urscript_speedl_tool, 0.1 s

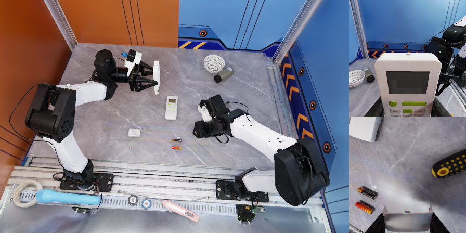R 123 782 381, -32 91 26, 93 25 26, 53. L -67 596 519, 100 0 -7, -7 -3 -100, 54. Camera 842, 1 86 50, 100 -1 0

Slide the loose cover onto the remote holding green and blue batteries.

speedl(in_tool([0.067, -0.012, 0.001, 0.38, 0.39, -0.39]), a=5) # right
rq_move(135) # right
speedl(in_tool([0.000, 0.000, 0.000, 0.00, 0.00, 0.00]), a=5) # left
rq_move(220) # left
